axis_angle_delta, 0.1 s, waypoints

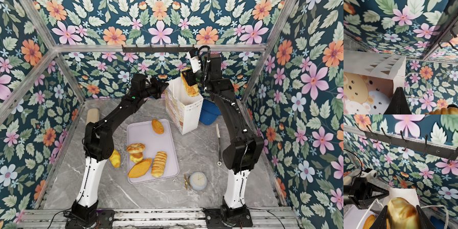R 547 -132 394, 80 50 -33, 53 -85 -1, 37. L 600 -32 273, 61 -77 -16, 9 -13 99, 0. Camera -124 -52 893, 63 -1 -77, -1 -100 0

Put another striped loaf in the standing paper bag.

right position: 1.7 1.2 -1.1; rotation: 0.31 -0.91 -0.25 2.5; gripper: 3.1
left position: 0.3 0.1 -0.9; rotation: 0.46 0.79 0.41 1.4
